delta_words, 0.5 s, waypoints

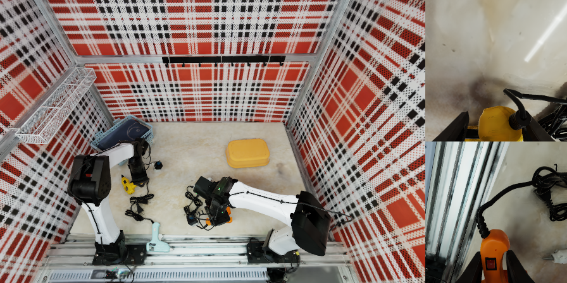R 1 778 235, -16 98 -9, -37 3 93, 26. L -372 849 449, -14 99 -11, 45 -4 -89, 56. Camera 881, 0 77 64, 100 0 0

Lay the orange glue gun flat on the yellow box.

R left 14 up 119 away 83 tipaway 5 cw 10 tipleft 7 close 26 L up 1 tipaway 0 open 1
